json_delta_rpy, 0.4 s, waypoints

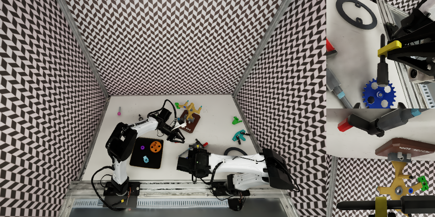R 185 -129 141, 81 -21 -55, 19 98 -9, 10. L 234 -47 141, -42 -83 -36, -82 19 54, 33. Camera -120 56 881, 63 1 -78, 0 -100 -2

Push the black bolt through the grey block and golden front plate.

{"right": {"position": {"x": 0.2, "y": -0.2, "z": 0.9}, "rotation": {"roll": -0.5, "pitch": -0.3, "yaw": 0.4}, "grip": 0.00}, "left": {"position": {"x": -23.5, "y": -39.1, "z": -14.5}, "rotation": {"roll": -1.5, "pitch": -1.6, "yaw": -1.0}}}
